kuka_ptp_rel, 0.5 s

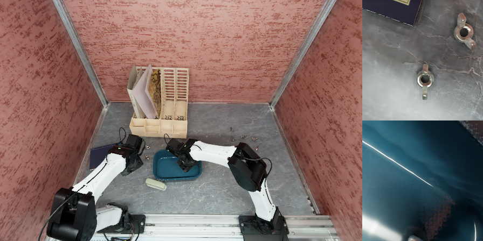R joints 55 121 88 -51 16 13, 277 7 29, 27 -10 -96, 63 -74 25, 6. L joints -13 71 42 -49 -14 -47, 233 292 81, 26 19 -95, 58 -82 0, 34. Camera -135 51 896, 63 0 -78, 1 -100 0

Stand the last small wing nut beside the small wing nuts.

R: PTP_REL {A1 -8.99, A2 -12.30, A3 0.69, A4 -8.95, A5 -16.00, A6 6.78}
R: GRIP(2.3)
